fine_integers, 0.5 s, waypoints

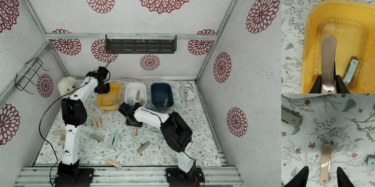R 296 -29 60, 30 -5 -95, -17 -99 -1, 49. L 527 207 101, 31 4 -95, 11 -99 -1, 23. Camera -125 -53 879, 64 -1 -77, -1 -100 1
29634,-2867,6040,30732,-2684,4749,4911,52737,20722,10120,-30708,-1643,-4938,2267

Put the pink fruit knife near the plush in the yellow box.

27710,-3461,6738,30346,-3450,5120,4990,53892,18891,10700,-31026,135,-5347,0
